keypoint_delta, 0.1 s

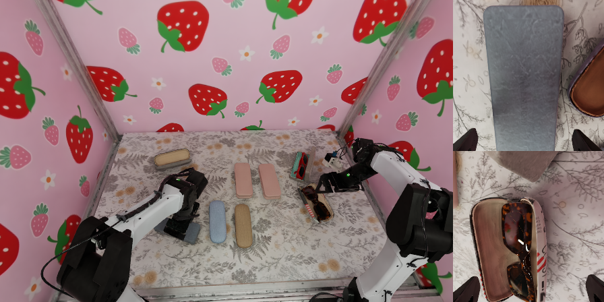R 399 715 424, -32 94 10, 93 29 21, 93. L -142 741 297, -17 98 5, 33 1 95, 84. Camera 805, 1 76 65, 100 -2 0

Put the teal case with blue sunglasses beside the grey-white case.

R497493493491492500496501506 L500501500502500503499499495
